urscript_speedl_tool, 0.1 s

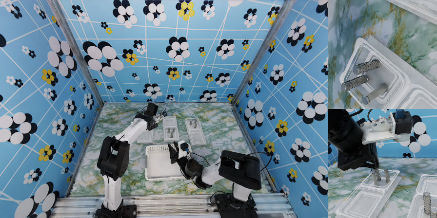R 55 721 361, -48 -1 88, 86 19 47, 34. L -79 754 547, 0 82 57, 46 51 -73, 15. Camera 878, 1 75 66, 100 -1 0

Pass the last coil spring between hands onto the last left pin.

speedl(in_tool([0.000, 0.000, 0.000, 0.00, 0.00, 0.00]), a=5) # right
rq_move(160) # right
speedl(in_tool([-0.013, -0.009, 0.012, -0.03, -0.01, 0.01]), a=5) # left
rq_move(255) # left
